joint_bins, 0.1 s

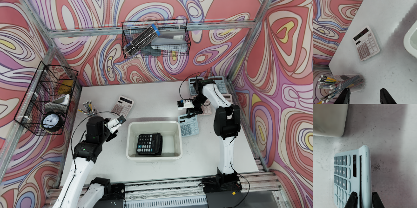R joints 7 127 110 -84 -27 -89, 381 -182 102, -20 42 -89, 98 9 -18, 14. L joints -13 50 49 -34 -3 51, 289 245 236, 79 -14 -60, -57 -53 -63, 35. Camera -128 24 997, 56 -2 -83, -6 -100 -2

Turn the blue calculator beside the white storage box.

128 128 128 127 127 128 0 128 128 128 128 128 128 96
